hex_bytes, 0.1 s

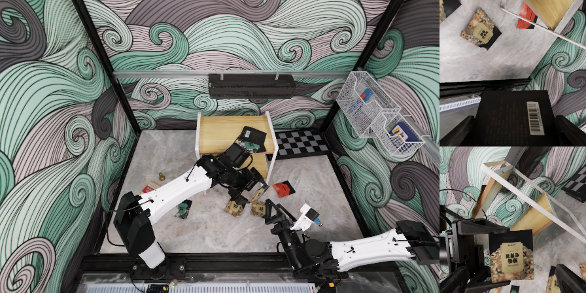R 189 651 285, -25 -4 97, 57 80 18, 93. L 131 659 340, 69 73 -2, 64 -59 50, 87. Camera 890, 0 76 64, 100 0 0

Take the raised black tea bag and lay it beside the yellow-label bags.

7FF8068727F87FF7F50007FA7FF8048017DE7F61CF
